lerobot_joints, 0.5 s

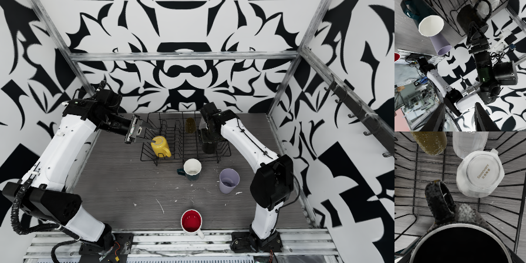R joints 27 108 102 -64 6 16, 401 -128 173, 35 6 -93, 16 -99 0, 82. L joints -11 98 109 -82 59 -75, 304 98 333, 0 -87 -49, 80 -29 53, 34. Camera -52 -56 802, 62 -1 -78, -1 -100 1
{"right_j1.pos": 26.7, "right_j2.pos": 108.2, "right_j3.pos": 102.1, "right_j4.pos": -63.8, "right_j5.pos": 6.3, "right_j6.pos": 15.8, "right_grip.pos": 86, "left_j1.pos": -11.3, "left_j2.pos": 97.7, "left_j3.pos": 109.5, "left_j4.pos": -82.2, "left_j5.pos": 58.6, "left_j6.pos": -74.8, "left_grip.pos": 36}

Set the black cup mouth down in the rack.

{"right_j1.pos": 26.5, "right_j2.pos": 107.6, "right_j3.pos": 91.3, "right_j4.pos": -53.2, "right_j5.pos": 6.2, "right_j6.pos": 14.6, "right_grip.pos": 60, "left_j1.pos": -11.3, "left_j2.pos": 97.7, "left_j3.pos": 109.5, "left_j4.pos": -82.0, "left_j5.pos": 58.6, "left_j6.pos": -74.8, "left_grip.pos": 36}
